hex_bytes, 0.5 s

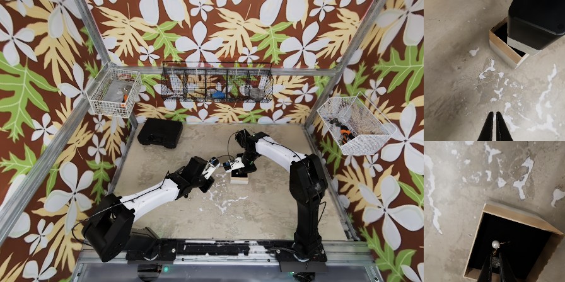R 151 805 452, -16 99 -4, -26 0 96, 10. L -4 769 397, 49 74 46, 68 1 -73, 6. Camera 885, 0 78 63, 100 0 0

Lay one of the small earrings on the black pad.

7F4801877800800800F1C800800800800800800EF3
